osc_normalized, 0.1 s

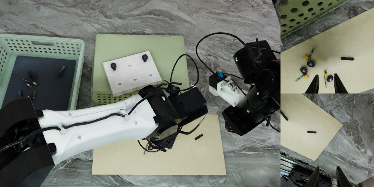R 207 -263 117, -1 0 -100, 54 -84 0, 30. L 211 -73 50, 20 -7 -98, -43 -90 -2, 26. Camera 4 9 712, 43 -6 -90, -3 -100 6

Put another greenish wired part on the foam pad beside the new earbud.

[0.000, 0.000, 0.000, 0.000, 0.000, 0.000, 0.36, -0.002, -0.003, -0.017, 0.005, 0.005, 0.005, 0.44]
